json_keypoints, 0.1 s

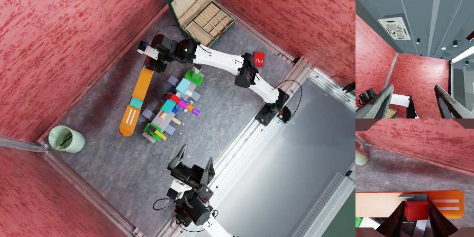R 557 -46 174, 56 35 -76, 40 -91 -12, 42. L 142 175 535, 29 -68 67, -96 -19 23, 77. Camera 149 255 1323, 13 -16 -98, -77 -64 0
{"right": {"points": [490.6, -87.8, 264.4, 544.7, -18.0, 177.5, 569.8, -74.0, 170.1]}, "left": {"points": [107.0, 256.8, 454.2, 95.9, 165.9, 545.7, 188.4, 183.8, 523.5]}}

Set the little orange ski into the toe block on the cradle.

{"right": {"points": [479.7, -72.8, 295.6, 544.3, -7.0, 218.2, 554.9, -23.7, 215.5]}, "left": {"points": [107.3, 256.7, 454.1, 95.8, 165.7, 545.7, 189.4, 183.9, 523.2]}}
